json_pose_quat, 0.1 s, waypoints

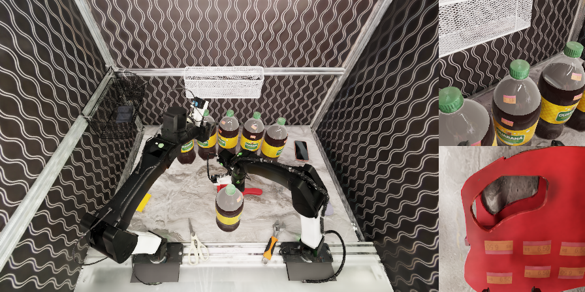R 259 -23 85, 2 2 -100, 100 -9 2, 29. L 389 99 392, 78 -53 -32, -56 -83 0, 56. Camera -124 57 884, 62 -1 -78, -1 -100 0
{"right": {"position": [0.259, -0.023, 0.085], "rotation": [0.000, -0.739, -0.673, -0.013], "gripper": 0.029}, "left": {"position": [0.389, 0.099, 0.392], "rotation": [0.172, 0.776, -0.239, 0.558], "gripper": 0.056}}

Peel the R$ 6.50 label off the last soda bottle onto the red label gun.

{"right": {"position": [0.278, -0.034, 0.141], "rotation": [0.000, -0.740, -0.673, 0.001], "gripper": 0.056}, "left": {"rotation": [0.173, 0.773, -0.243, 0.559]}}
